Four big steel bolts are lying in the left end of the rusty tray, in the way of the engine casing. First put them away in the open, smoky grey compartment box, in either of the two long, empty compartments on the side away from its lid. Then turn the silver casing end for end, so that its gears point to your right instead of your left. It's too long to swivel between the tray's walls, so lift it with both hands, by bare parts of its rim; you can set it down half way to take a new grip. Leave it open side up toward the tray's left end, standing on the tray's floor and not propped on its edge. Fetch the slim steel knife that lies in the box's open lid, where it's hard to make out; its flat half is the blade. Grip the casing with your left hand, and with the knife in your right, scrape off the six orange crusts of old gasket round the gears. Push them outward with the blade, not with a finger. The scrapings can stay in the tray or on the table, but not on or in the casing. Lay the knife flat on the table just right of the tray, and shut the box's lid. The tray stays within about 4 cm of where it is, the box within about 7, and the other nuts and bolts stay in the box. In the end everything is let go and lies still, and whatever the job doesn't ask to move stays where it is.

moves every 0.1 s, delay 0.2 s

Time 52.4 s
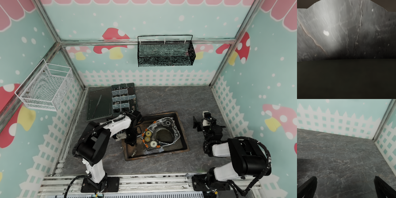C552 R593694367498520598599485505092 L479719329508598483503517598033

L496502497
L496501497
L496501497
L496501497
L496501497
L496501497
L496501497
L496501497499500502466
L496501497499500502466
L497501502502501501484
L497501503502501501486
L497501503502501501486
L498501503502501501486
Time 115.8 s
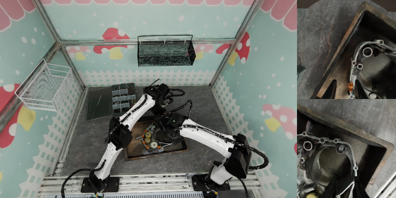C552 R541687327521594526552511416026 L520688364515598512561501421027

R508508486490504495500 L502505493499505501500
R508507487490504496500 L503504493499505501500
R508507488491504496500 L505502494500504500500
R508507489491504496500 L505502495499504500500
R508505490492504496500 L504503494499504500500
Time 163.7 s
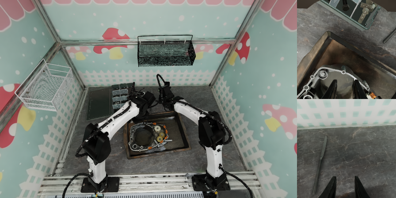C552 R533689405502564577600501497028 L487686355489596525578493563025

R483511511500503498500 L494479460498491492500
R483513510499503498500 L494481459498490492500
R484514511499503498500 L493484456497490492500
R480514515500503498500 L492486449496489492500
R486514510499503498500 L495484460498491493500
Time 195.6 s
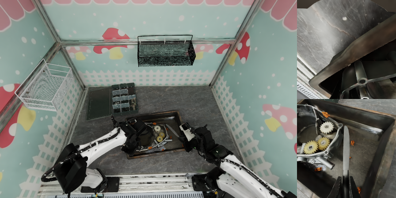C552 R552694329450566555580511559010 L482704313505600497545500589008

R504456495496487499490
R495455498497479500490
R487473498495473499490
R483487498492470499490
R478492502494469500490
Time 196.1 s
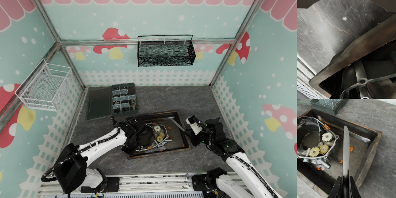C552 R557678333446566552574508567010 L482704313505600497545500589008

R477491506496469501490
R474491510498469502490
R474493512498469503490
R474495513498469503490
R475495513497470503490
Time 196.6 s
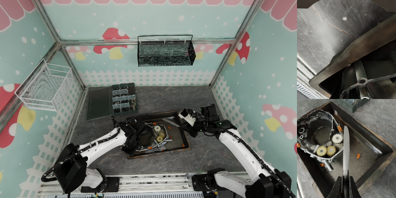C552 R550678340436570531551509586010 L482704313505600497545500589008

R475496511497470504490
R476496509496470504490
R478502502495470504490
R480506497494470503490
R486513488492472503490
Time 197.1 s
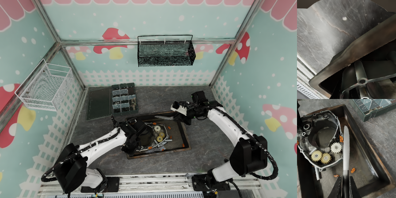C552 R541678354430571508518506598010 L482704313505600497545500589008

R491515483491475503490
R494515479491478504490
R495508478491484504490
R496504479491490505490
R496501480491494505490
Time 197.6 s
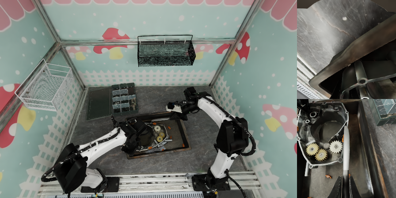C552 R538685357431572491492505600010 L482704313505600497545500589008

R496502482490496505490
R496506482489497504490
R496509482488498504490
R496511482488499504490
R496509483488499504490
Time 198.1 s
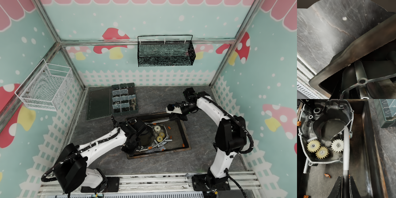C552 R538686356431572488486503599010 L482704313505600497545500589008

R496505484489499504490
R496502485489499504490
R496502484489499504490
R496502483489499504490
R496502483489499504490
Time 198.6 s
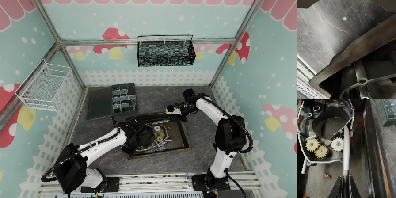C552 R538688356431572488486503599010 L482704313505600497545500589008

R497502484489499503490
R498501486491499502490
R499499489493500501490
R500498492496500500490
R500498495
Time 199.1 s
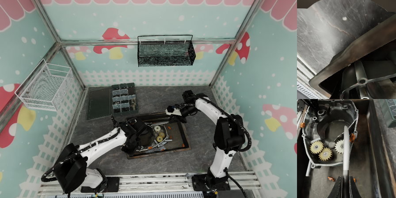C552 R537689353429568482485509598010 L482704313505600497545500589008

R501499497
hold
hold
hold
hold
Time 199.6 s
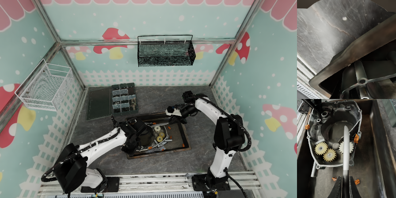C552 R537689351429568480485513598010 L482704313505600497545500589008

hold
R510504503500497501490
R520510505500495503490
R517515504500495503490
R512518505500497503490
R503514504501497502490
R499512503501497502490
R497511511
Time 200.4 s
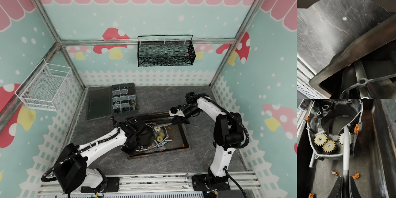C552 R542693352429567477482513597010 L482704313505600497545500589008

R496510517
R495507523
R494502525
R495501524
R495502524
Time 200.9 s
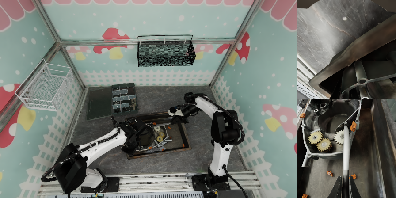C552 R541696356429566476480513597010 L482704313505600497545500589008

R495502529
R495502532504501501490
R495480535506502501490
R496460535507502501490
R495457517507505502490
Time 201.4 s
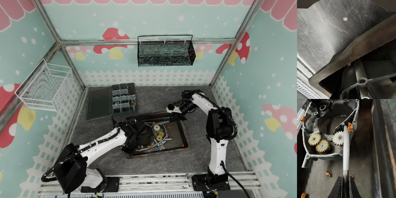C552 R539696359430565470477519595010 L481704313505600497543500590008

R495464492503508502490
R496483465494508500490
R493486464496509500490
R489487467500508501490
R488491469501508501490
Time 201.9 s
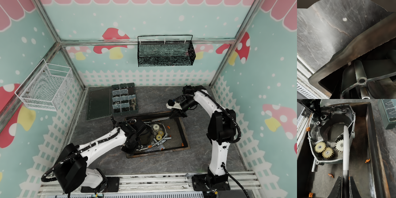C552 R538685358429566475482517597010 L481704313505600497543500590008

R488493471502509502490
R488494472502509502490
R488494473502509502490
R487492474503509502490
R487493473502510502490
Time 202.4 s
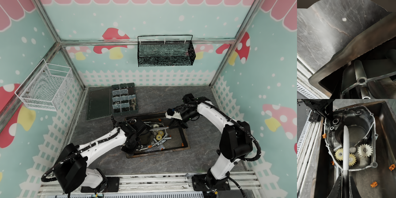C552 R535684339428566478490522597010 L481704313505600497544500590008

R488494474502510502490
R489497478502510501490
R490500484502510501490
R492503489502510500490
R493504495503509500490
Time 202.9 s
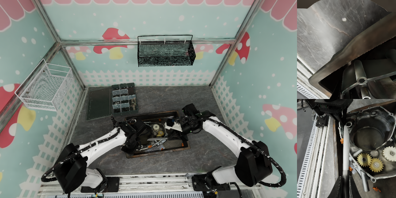C552 R532683322426565482498525597010 L481704313505600497545500590008

R494501503504508500490
R495504510505506500490
R497506514506505500490
R497508514506503500490
R497507514506502500490
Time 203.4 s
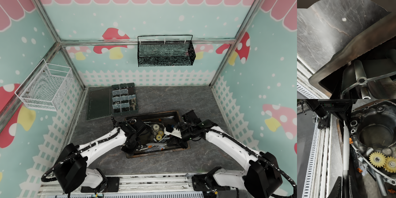C552 R531685315425564484504528596010 L481704313505600497545500589008

R497506514507502500490
R497508514507502500490
R498510513506502500490
R498508513506502500490
R497505513506502500490
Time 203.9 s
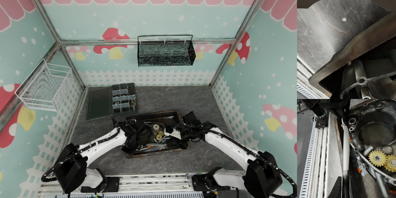C552 R531688316425564485505528596010 L481704313505600497545500589008

R497502514506502500490
R497501513506501499490
R497501513505501499490
R498501513505501499490
R498500512505501500490
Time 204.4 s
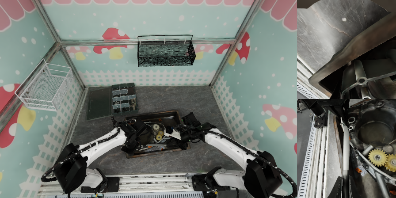C552 R531689316425564486505527596010 L481704313505600497545500589008

R498497510505501500490
R498496507504501501490
R499496505
R499496503
R499497501
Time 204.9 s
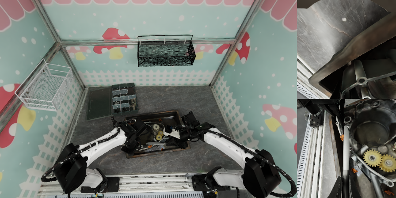C552 R530690318425565489506523597010 L481704313505600497545500589008

R500498500
R500499500
hold
R498505507499496498490
R497511516499492497490
R497517513499493497490
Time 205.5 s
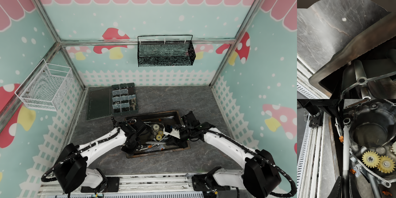C552 R530690319425565490506522597010 L481704313505600497545500589008

R501521503498495498490
R504518492499496499490
R504517490499497499490
R505517484498498499490
R505514479497499499490
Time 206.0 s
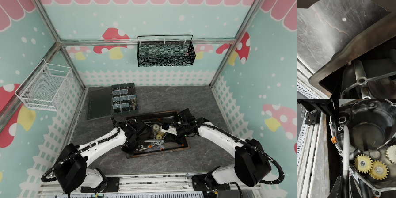C552 R528693324427567487502521598010 L481704313505600497545500589008

R506510476
R505505474
R506506473
R506507473
R506508469496498499490
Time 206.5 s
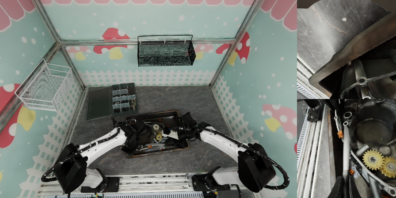C552 R529695319426567487501520598010 L481704313505600497545500589008

R506508464494497499490
R505488461492496499490
R505468458490495499490
R504472460489494499490
R503482474490497499490
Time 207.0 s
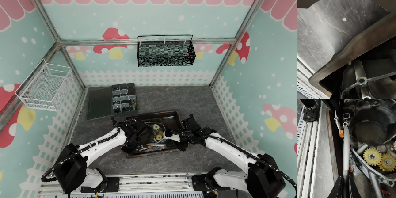C552 R531692316426567494504514599010 L481704313505600497545500589008

R504499483491499498490
R503506485491499498490
R502504489493498499490
R501503490495498500490
R500503492496498500490
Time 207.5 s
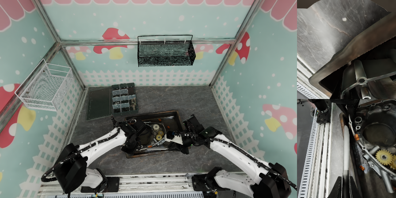C552 R532686310427568489502519598010 L481704313505600497545500589008

R500502494497499501490
R500502496
R500502498
R501503499
R501503499
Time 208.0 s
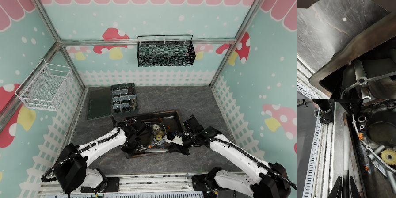C552 R532685308427567485501522598010 L481704313505600497545500589008

R501503499
R501502500
hold
hold
hold
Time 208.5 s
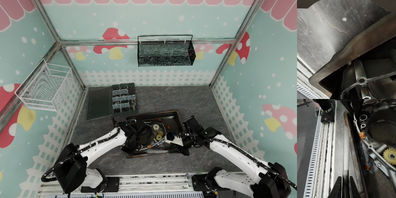C552 R532686307427567484501523597010 L481704313505600497545500589008

R496497516502497499490
R493495530503495498490
R490491537504493498490
R489489542507491499490
R491490539508490499490
R492495536506490499490
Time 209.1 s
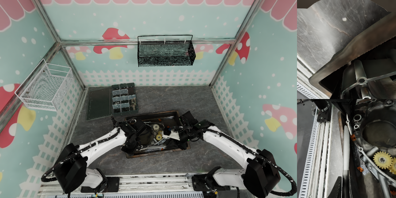C552 R529687315430569481498524597010 L481704313505600497545500589008

R496497523505492499490
R499505509503494499490
R501510500503496500490
R502512499
R502515499
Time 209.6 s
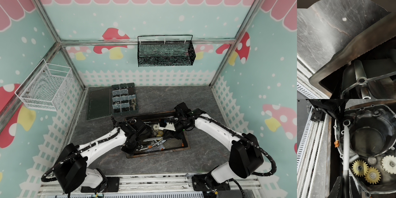C552 R526687326432570479490519598010 L481704313505600497545500589008

R500513500
R499511502
R499510502
R499510502
R500510502
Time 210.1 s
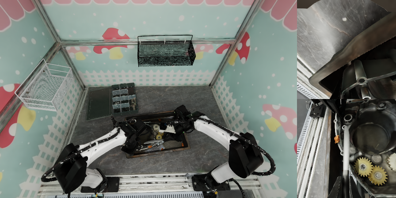C552 R527692325432570479489519598010 L481704313505600497545500589008

R500511502
R500508503
R500505502
R499503502
R500502501
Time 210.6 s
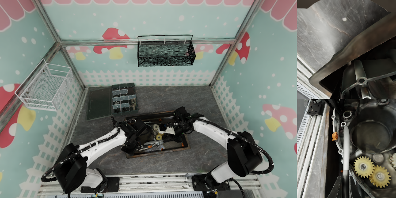C552 R527695325432570479489519598010 L481704313505600497545500589008

R500502501
R501502501
R500502500
hold
hold
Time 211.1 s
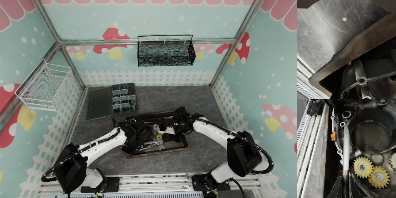C552 R526695325432570479489518598010 L481704313505600497545500589008

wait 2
R500497501
R500494502
R501494499
R501494496
R501495493
R502497490
R503499487
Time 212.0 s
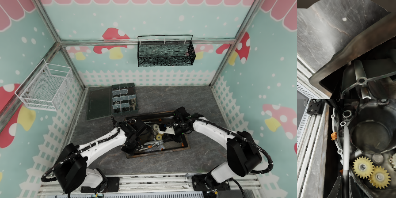C552 R527696325432570479488518598010 L481704313505600497545500589008

R503501483
R504502479
R504502475497500498490
R505502474496500497490
R505503475496500496490
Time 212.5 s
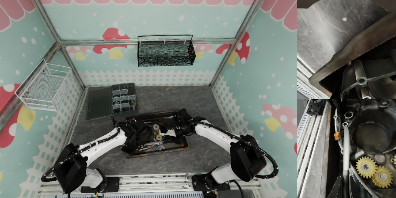C552 R527695323430569482488514598010 L481704313505600497545500589008

R506503475495500496490
R506503475494499496490
R506503473493499496490
R506503471492498496490
R507503468492498496490
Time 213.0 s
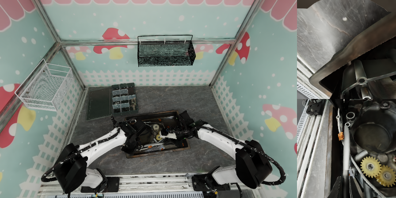C552 R527695321429569486490510599010 L482704313505600497545500590008

R507504466491497496490
R507504467490497496490
R506504471490497496490
R506505477491498496490
R506505478492498496490
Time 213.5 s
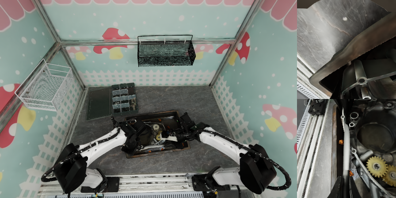C552 R528695318429569486491510599011 L482704313505600497545500590008

R506505478492498496490
R506505479492497496490
R505502490496499497490
R501496504
R497494509504501502490
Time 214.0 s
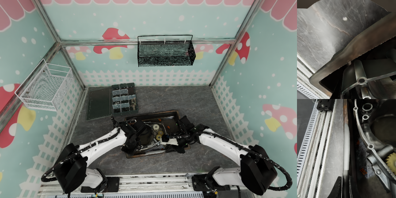C552 R530697310434571477488520597010 L482704313505600497545500590008

R496494510504501503490
R496494510504501503490
R496494509504501503490
R496494508504501502490
R497495507503501502490
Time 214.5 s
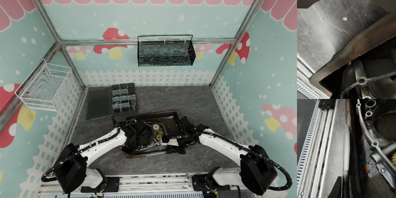C552 R530697310434571477488521597010 L482704313505600497545500589008

R498497505
R499499502
hold
hold
hold
